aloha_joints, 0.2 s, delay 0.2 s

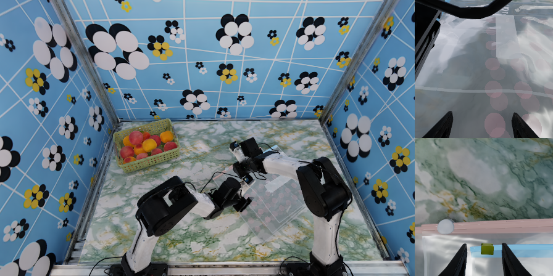R joints 27 117 73 -17 -3 -5, 422 -78 21, 41 27 -87, 54 -84 0, 39. L joints -53 118 53 31 1 1, 300 -96 17, 47 -67 -58, -82 -58 0, 68. Camera -108 61 884, 64 0 -77, -1 -100 -1
[-0.923, 2.066, 0.930, 0.533, 0.026, 0.024, 0.74, 0.474, 2.034, 1.280, -0.289, -0.052, -0.084, 0.42]

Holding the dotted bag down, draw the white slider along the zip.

[-0.926, 2.073, 0.928, 0.497, 0.023, 0.022, 0.74, 0.519, 2.037, 1.411, -0.389, -0.023, -0.033, 0.42]
